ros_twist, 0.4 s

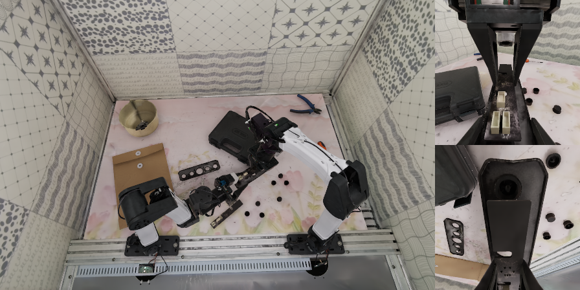R 248 -89 145, -9 23 -97, -82 -57 -6, 24. L 206 -32 124, 57 -82 -9, -82 -57 -5, 49. Camera -139 38 977, 51 2 -86, -1 -100 -2

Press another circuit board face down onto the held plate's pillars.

right_twist: {linear: {x: 0.001, y: 0.001, z: -0.002}, angular: {x: 0.00, y: 0.00, z: 0.00}}
right_gripper: {position: 0.007}
left_twist: {linear: {x: -0.001, y: 0.000, z: 0.000}, angular: {x: 0.00, y: 0.00, z: 0.00}}
left_gripper: {position: 0.025}
